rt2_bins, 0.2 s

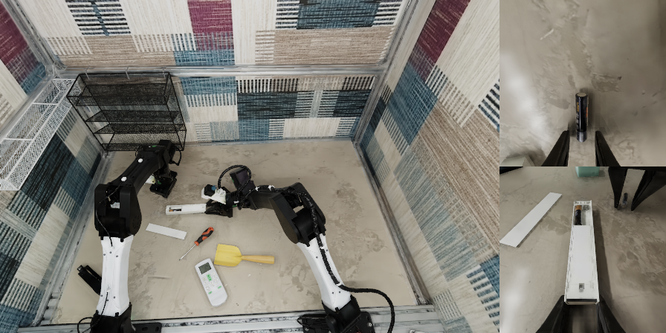R 406 87 12, 0 88 -47, 100 1 1, 28. L 481 255 17, 5 13 -99, 96 -29 1, 25. Camera -113 -54 891, 63 -2 -78, -5 -100 -1

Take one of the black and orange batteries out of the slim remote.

0 128 128 128 128 128 128 255 127 128 141 128 129 125 176
